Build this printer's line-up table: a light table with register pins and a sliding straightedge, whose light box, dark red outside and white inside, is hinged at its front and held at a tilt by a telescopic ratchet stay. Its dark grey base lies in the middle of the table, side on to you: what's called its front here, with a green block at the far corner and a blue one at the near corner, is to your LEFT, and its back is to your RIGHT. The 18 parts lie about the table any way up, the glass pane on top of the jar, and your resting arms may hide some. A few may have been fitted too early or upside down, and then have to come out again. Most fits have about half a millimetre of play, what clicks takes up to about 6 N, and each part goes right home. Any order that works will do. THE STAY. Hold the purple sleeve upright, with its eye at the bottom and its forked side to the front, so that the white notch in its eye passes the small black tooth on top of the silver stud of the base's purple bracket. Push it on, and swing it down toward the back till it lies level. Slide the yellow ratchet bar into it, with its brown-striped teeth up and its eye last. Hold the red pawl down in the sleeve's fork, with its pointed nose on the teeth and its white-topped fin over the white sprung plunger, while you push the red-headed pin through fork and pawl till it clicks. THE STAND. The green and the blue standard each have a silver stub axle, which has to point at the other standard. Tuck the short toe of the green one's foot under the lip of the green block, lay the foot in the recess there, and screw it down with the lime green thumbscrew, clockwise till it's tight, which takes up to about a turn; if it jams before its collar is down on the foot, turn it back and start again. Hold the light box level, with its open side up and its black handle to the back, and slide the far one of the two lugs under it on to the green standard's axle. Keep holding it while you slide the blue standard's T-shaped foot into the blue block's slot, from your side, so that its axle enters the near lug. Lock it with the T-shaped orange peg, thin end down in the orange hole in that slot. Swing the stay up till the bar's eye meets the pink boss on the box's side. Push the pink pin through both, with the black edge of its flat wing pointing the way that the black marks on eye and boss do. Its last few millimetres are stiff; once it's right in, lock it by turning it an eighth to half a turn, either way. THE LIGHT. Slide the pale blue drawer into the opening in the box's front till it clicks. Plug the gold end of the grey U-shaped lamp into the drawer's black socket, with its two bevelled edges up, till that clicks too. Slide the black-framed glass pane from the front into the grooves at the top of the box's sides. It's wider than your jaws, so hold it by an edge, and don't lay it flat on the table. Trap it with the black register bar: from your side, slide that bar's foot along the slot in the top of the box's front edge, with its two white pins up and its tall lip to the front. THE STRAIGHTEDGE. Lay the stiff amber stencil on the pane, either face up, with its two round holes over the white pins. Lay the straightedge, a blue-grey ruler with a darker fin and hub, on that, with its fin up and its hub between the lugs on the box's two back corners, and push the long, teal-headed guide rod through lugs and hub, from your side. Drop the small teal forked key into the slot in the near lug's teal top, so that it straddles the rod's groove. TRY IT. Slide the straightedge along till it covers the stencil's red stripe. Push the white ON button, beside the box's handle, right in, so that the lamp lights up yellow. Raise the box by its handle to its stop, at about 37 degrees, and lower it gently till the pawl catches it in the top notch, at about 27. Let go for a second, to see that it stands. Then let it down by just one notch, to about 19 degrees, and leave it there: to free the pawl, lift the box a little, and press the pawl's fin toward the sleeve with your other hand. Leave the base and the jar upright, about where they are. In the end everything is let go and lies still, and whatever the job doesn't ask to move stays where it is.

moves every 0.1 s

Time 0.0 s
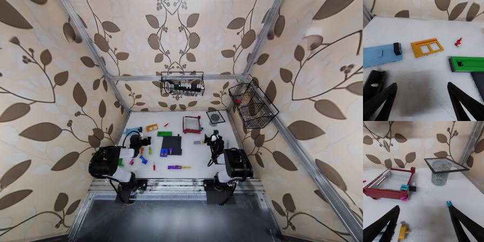C550 R555702373496526597600505503095 L413715375505558581600494498095

R504489493495501498500 L495488493497500502500
R509478485490502496500 L491475486495499503500
R514463477485503494500 L486459480493499504500
R518463474478503492500 L483451477491499505500
R519480466468503493500 L481459470486499506500
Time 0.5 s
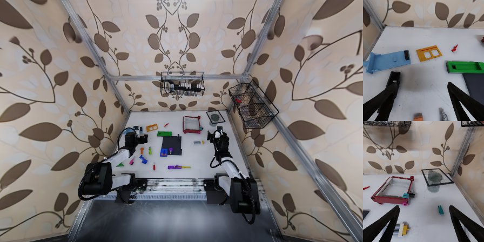C550 R559682368500528596600500499095 L409699372501558581600497500095

R519496459460503493500 L481470462480500506500
R519503451457502495500 L481476457477500505500
R519500447457500497500 L481476455477501504500
R520496442458499500500 L482475452478502502500
R518494439459498503500 L482474450478502501500
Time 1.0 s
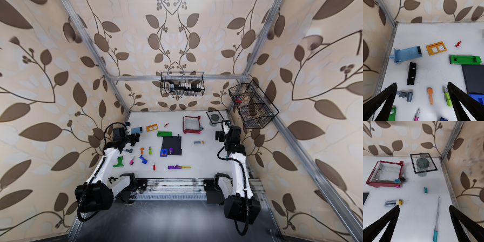C550 R571671356510563577600493493095 L399682360495572569600504504095

R513499439461496507500 L482475448479503500500
R509502440463494510500 L483476447479504498500
R498507454473493509500 L485480447480504496500
R489508469483492507500 L489482449481505495500
R484507481491492505500 L499493464485506495500
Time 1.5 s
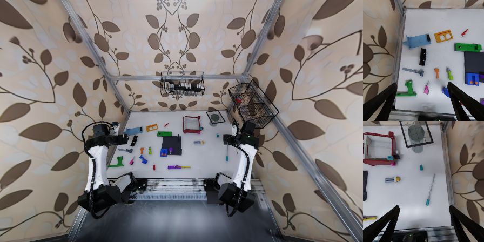C550 R578670341505585552600498494095 L388669344492583555600505507095

R488501490496495503500 L507502476489507495500
R492498495498496502500 L511506486493506496500
R494497497499497502500 L509503492496505497500
R495496499 L507500496499503498500
R497496500 L505499498500502498500
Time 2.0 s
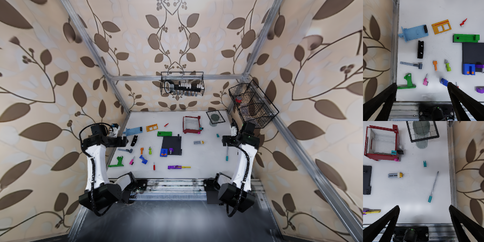C550 R576670338501587550600500498095 L390670340497588548600502502095

R498498500 L504498499
L502497500
L501497500
L500497500
hold
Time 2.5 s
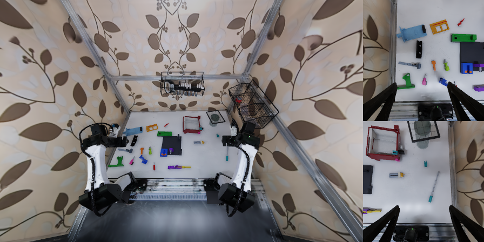C550 R575670338501587550600500498095 L390670340499588548600501500095

hold
hold
R498501500500495500500 L514506496497506500460
R495502500499491501500 L529513492493512500460
R491503498499484503500 L547522486488520500471
R489504497498479504500 L555532480484523501490
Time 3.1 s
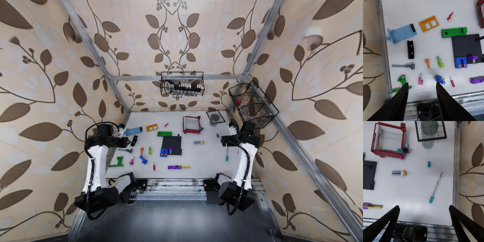C550 R573670338494587549600502509095 L401672339507589544599500483049

R485505495500475506500 L554537476481522502495
R482505494501471507500 L549536476481520504500
R477506493505467509500 L545534478483518506500
R473505493509464511500 L543534479483517508500
R468506492518461514500 L543535480484517510500
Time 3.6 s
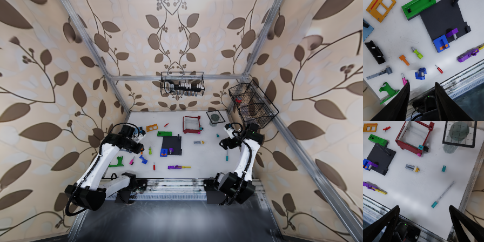C550 R568672337470584546590508543095 L426682331516596521585497448047

R462508490524458517500 L543535481485518511500
R460509489529462518500 L546536481486519513500
R461506492533467517500 L549536482487521514500
R471500494525479513500 L556537482489524516500
R481496497517488509500 L561536484491527517500
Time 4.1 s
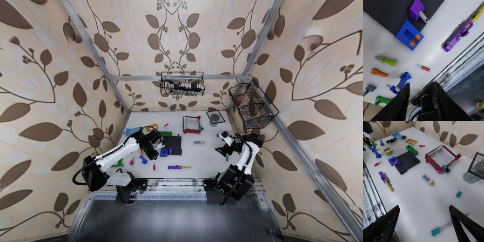C550 R559676334440562550564501577095 L449696321503600496560495420047

R489494498509495506500 L566534485495529518500
R492498496503498506500 L567534485496530519500
R494501495500500506500 L564534485498531519500
R494502494498501506500 L560533484499532521500
R495502495498501505500 L547530484501530521500
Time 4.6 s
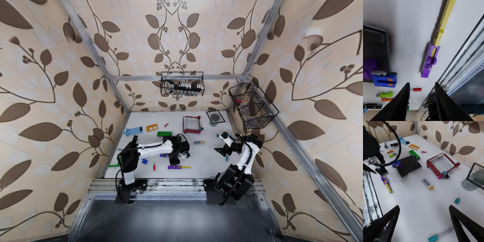C550 R557675334436557551561498579095 L482710314483598494521498402047

R496501496498501504500 L536526486502528521500
R498500498 L510515492502518517500
L492507498501510514500
L479502500501504512500
L481501502501502510500
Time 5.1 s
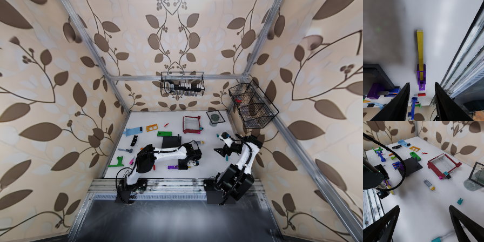C550 R556675333435556551562500579095 L492714310473596500501500400047

L484502502501501508500
L486502502501501508500
L488503502501501507500
L491503501500500505500
L494504501500500503500
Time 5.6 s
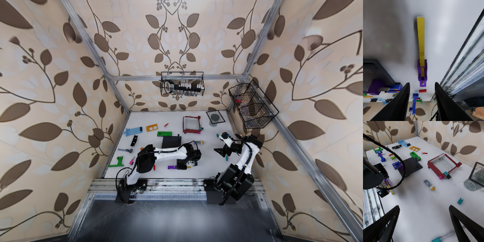C550 R556675333434556551562500579095 L489714311467595501500501400047

L497503500
L498503500
L498503499
L498502499
hold
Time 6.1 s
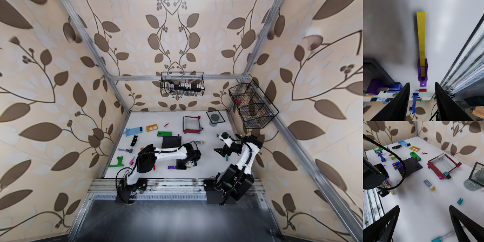C550 R556675333435556551562500579095 L488715311466594501500501400047

hold
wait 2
L497508500500500501500
L494514500
L495514500501499501500
L500513501
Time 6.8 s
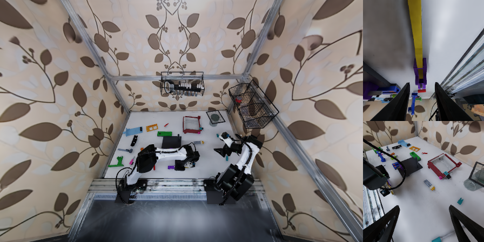C550 R556675333435556551562501579095 L484718310462593500500500400047

L504511503502500497500
L503512502502500497500
L503509502501500497500
L504508503502500497500
L505507503502500497500
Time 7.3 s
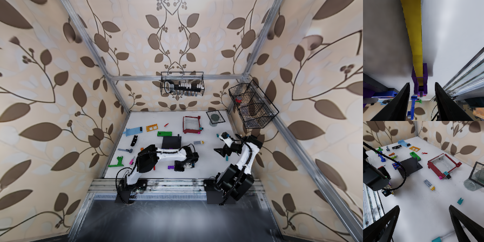C550 R556675333435556551562501579095 L483722310462593501500501400047

L504508503501500497500
L503509502
L503508502
L504505502
L506502502501500497500
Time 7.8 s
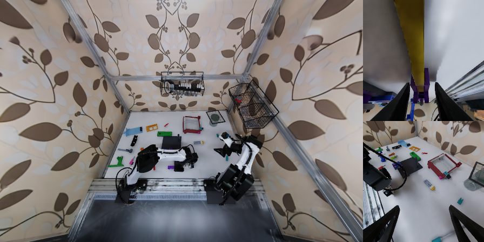C550 R556675333435556551562501579095 L483724310463593501500501400047

L505501502
L505501502
L504501501
L503500501
hold
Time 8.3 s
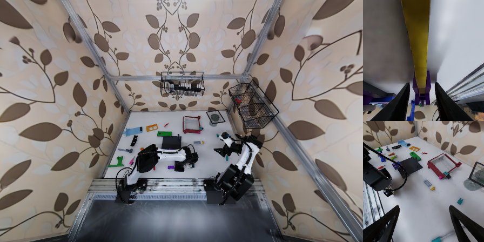C550 R556675333435556551562500579095 L484725311465594501500501400047

hold
hold
L500499500500500500460
L500499500500500500460
L500499500500500500475
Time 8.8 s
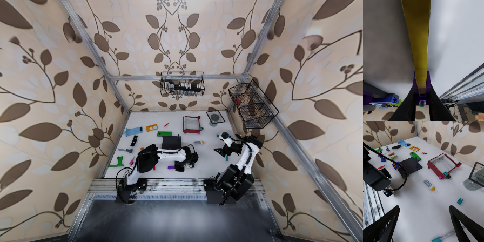C550 R556675333435556551562500579095 L484725311465594501500501400020

L500499500500500500481
L500500500500500500481
L500500500500500500481
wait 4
R493484500494502504460 L500487500
R487468501488505509460 L500474500
R477444503483509513460 L495458501503497494490
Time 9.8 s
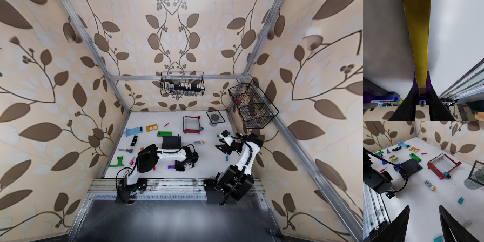C550 R555670334435556550564506577051 L484723311465594501500502400020

R468428503479512516474 L490446502506494488490
R461421501476516520485 L482441504510489479490
R459421500473519523500 L479444506512485472490
R458429500466521528500 L480452509514483467490
R459437502461522531500 L487458511514482463490
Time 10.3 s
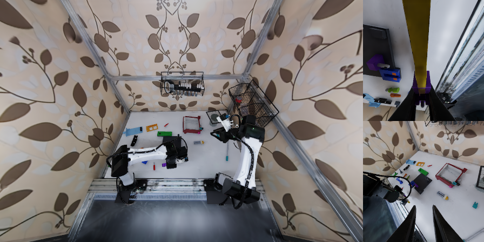C550 R539638335430553547569536563031 L474704312491599509515511402020

R460454505454522532500 L497460518514483458490
R461467508449522532500 L503459525514484453490
R465483509446521528500 L515464536512489450490
R468491511446520524500 L527468542510496448490
R471502511446519519500 L541476546510504452490
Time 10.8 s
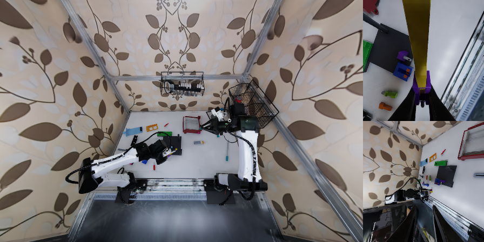C550 R524627337420552529556583508031 L468696322534591524541509409020

R471508511446517515500 L550479545511512456490
R473515510446516511500 L554477542515517460490
R473519509446515508500 L553475540519519463490
R471530507446516505500 L549474536522519466490
R468540506446516503500 L545471534524518468490
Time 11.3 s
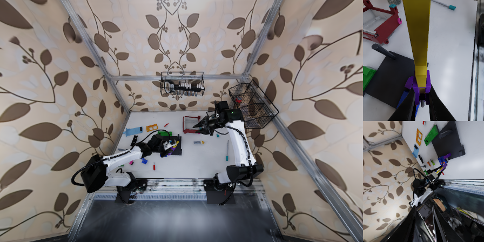C550 R513637341417555505542569441031 L478700337564572525533504406020

R464555507446517501500 L536468524521514474490
R461564512448518500500 L527466515517510480490
R463561515455517499500 L520465507513508484490
R466553517463516499500 L515471504510506488490
R476528516479511501500 L512476503508504490490
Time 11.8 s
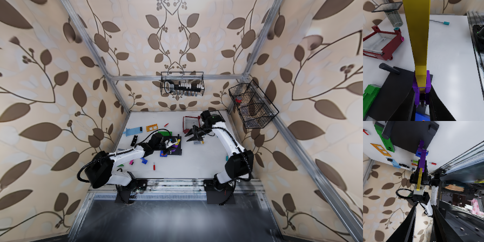C550 R502664342418556485528516405031 L484697341575561527527509404020

R484511512490507502500 L511478503508504491490
R490498509498503503500 L509480503507503492490
R492497505500501503500 L507484502505502494490
R493498503 L504488501504501496490
R493498502501498502500 L502492501503500497490
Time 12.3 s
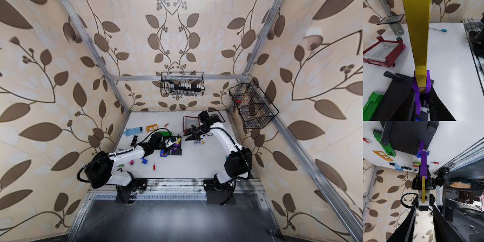C550 R500665344417555487522511403031 L486692342579554528525513404020

R495499501 L501495501
R496500501
R498500502
R499499501
hold
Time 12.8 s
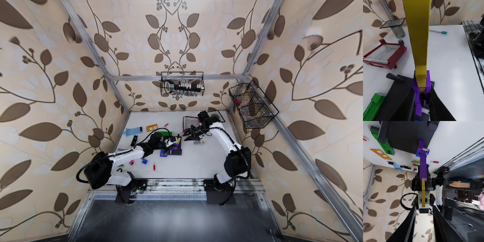C550 R499665344417554486523511403031 L487691342580552528525514404020

hold
hold
hold
hold
hold
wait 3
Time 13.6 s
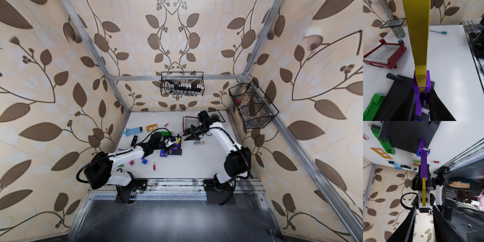C550 R499665345417554486524512404031 L487691342580552528525514404020

R492504498
R485507497
R485508498
R488511500
R492511502499503499500
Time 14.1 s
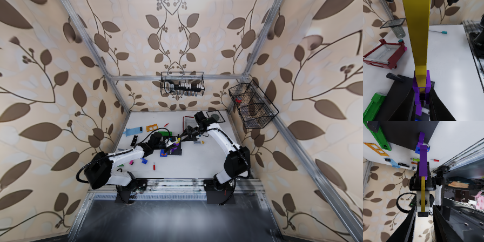C550 R493666343416552484526513404031 L486691342580552529525514404020

R492512501499503499500
R495510501499503499500
R496510502500503499500
R496509502500503498500
R495510501500503498500
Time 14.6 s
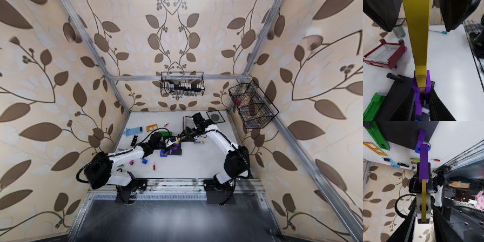C550 R490668343416552484526513404031 L486691342580553529525514404020

R495510500500503498500
R496510501500503498500
R499508501500503498500
R501506502500503498500
R502506502500503498500
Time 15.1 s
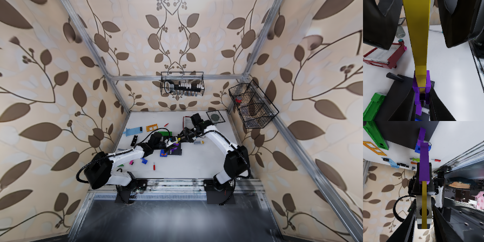C550 R488669343416552484526513404031 L486691342580553529525514404020

R502506501499503498500
R502506501499503498500
R503506500499503498500
R502504500
hold
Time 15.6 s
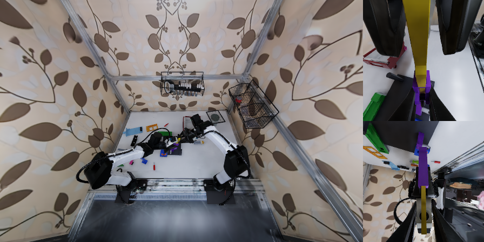C550 R489671343417553485524511404031 L486691342580553529525514404020

R501497500
R501497499
hold
hold
hold
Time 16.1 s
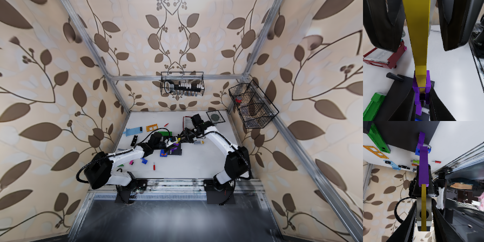C550 R489670343416553486524512404031 L486691342580553529525514404020

R500501500500500500470
R500501500500500500470
R500500500500500500489
R500500500500500500493
R500500500500500500493
R500500500500500500493
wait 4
R501496499
R502493499
R504486499
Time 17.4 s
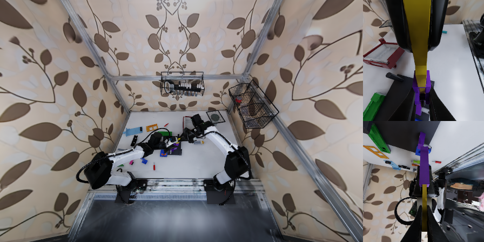C550 R489671343416553486524512404008 L486691342580553528525514404020

R505479498
R507472498
R509469497
R509466495
R509464495 L499502500
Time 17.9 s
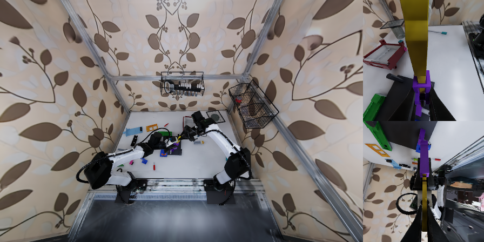C550 R490663343417555487524512404008 L487691342580552529525514404020

R509465494 L499502499
R509465494 L499502499
R509467494 L499502499
R509468495
R506478496
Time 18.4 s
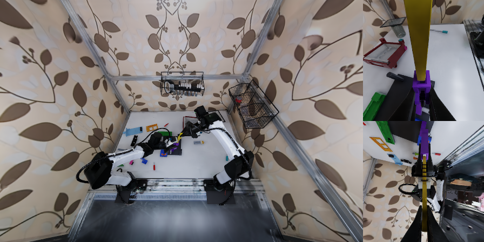C550 R493650341417554488523514404008 L486692342580553529526514404020

R504489498497498501493
R502498499497498501493
R501499502
R500497503
R500497504
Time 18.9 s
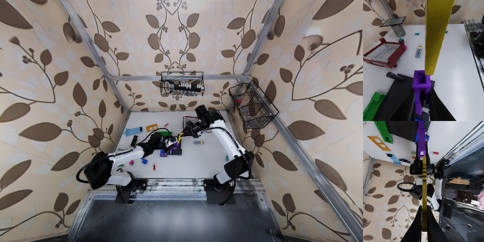C550 R494649340417555486524512404008 L486692342580553529526514404020

R499497503
R499498502
R499498500
hold
hold
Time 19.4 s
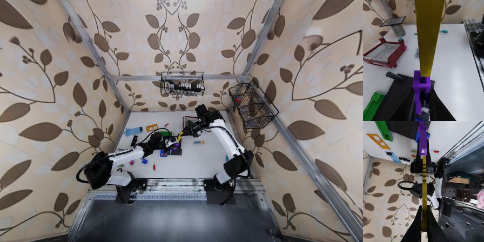C550 R494649341417553485525513404008 L486692342579553529526514404020

hold
hold
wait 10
R508492501 L497485498499502499490
R516484502501500500493 L495471494498504498490
R518492496513492502493 L489448488497508496490
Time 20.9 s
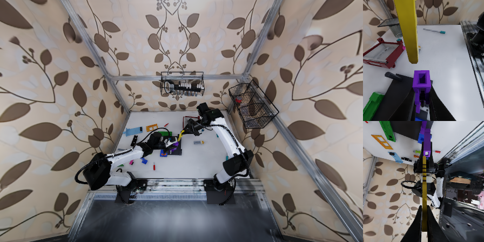C550 R497646343416553488524515404008 L485689341581553526523511403020

R516506486523483504493 L485429485497511494490
R511522478532475506493 L478457475495516491490
R509527475539472508493 L472496465491520490490
R507527476545470511493 L475546463488519493490
R506526481550469513493 L482567467489517494490
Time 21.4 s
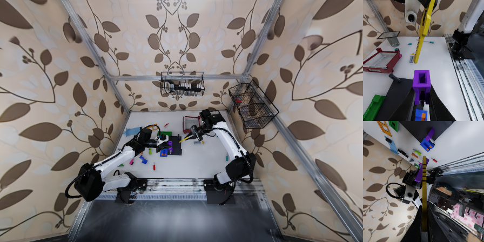C550 R501655336417553483546547425008 L476682334589543511511503401020

R505526484552469514493 L491561475495514492490
R504527485553469514493 L495549485501512490490
R504527485553469514493 L498534495505509489490
R504526485554470515493 L499525500507507489490
R504526486554470515493 L501511508508506491490
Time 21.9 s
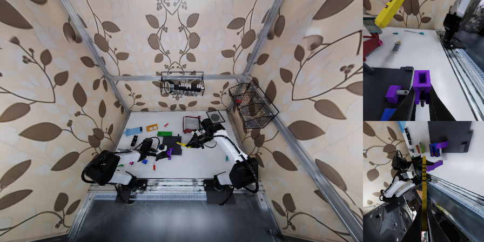C550 R503668328416552482555582481008 L472705328592538498501494400020

R504527486554470515493 L502502514507504493490
R503527486554470515493 L503495512506503495490
R503527485554471516493 L503493509505503496490
R504527485554471516493 L502493504503503497490
R504526485555471516493 L501496503502502498490
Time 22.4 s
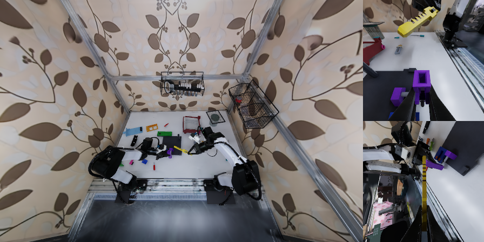C550 R506681320415550482537581545008 L473706331594534498498499400020

R503527485555471516493 L501498503
R503528484554472516493 L501498503
R503528484554472517493 L500499502
R504527485554473517493
R503527485554473517493
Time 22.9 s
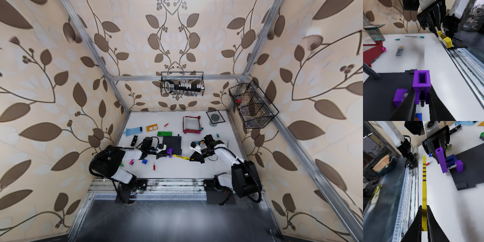C550 R510696313414547482504542591008 L473705332594533498497501400020

R503527484554474517493
R502525485550476516493
R502523486546478515493
R501513490533484511493
R500506493520490508493
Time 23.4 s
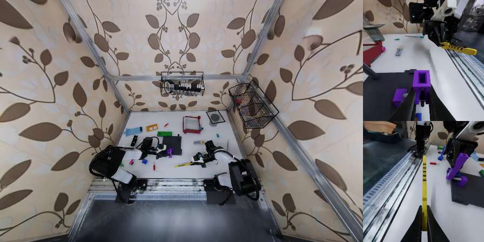C550 R512707309412544483477490597008 L473705331594533497497501400020

R499500495510494506493
R499500494504497504493
R499500492500498503493
R499499492499499503493
R500499492498499502493
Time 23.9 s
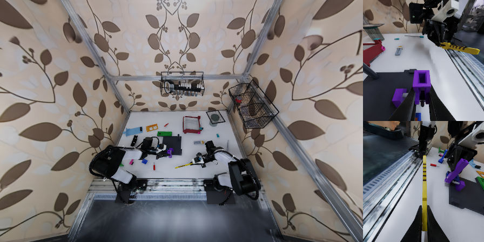C550 R512707309411543483473482595008 L473705331594533497497500400020

R500499495
R500499497
R500499497
R500500497
R500500498
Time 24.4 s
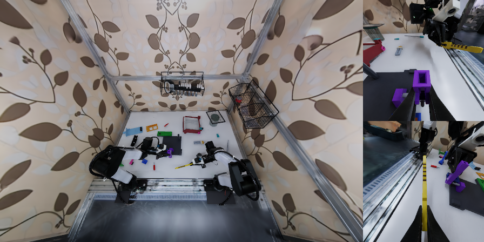C550 R511707308411542483473481594008 L473705331594533497497500400020

hold
hold
hold
L501500502
L501499504
L501499505
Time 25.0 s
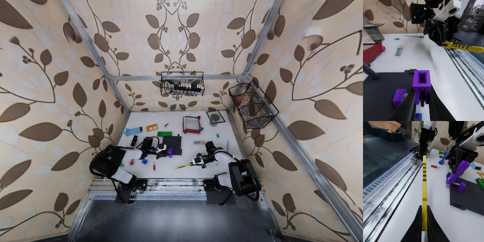C550 R511707308411542483473482595008 L473705332594533497497500400020

L500499505
L500500503
hold
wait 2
L500500500
L500500502
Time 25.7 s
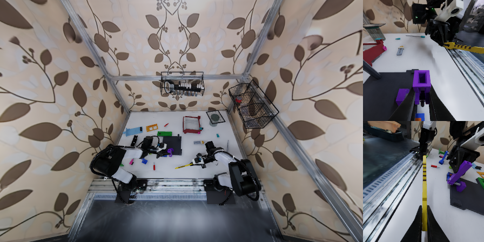C550 R511707308411542483474483595008 L473705333594533498497500400020

L500500503
L500500503
L500500503
L500500503
L500499504
